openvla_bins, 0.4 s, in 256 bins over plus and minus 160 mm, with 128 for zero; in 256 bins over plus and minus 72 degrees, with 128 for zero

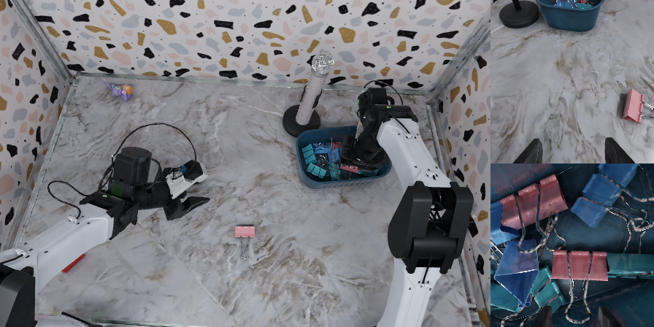R 284 2 922, -2 38 93, 96 28 -9, 34. L -104 64 814, 76 -2 65, 37 84 -40, 50. Camera 873, 2 -46 -89

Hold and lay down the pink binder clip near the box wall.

128 129 129 127 128 129 57 128 128 128 128 128 128 140
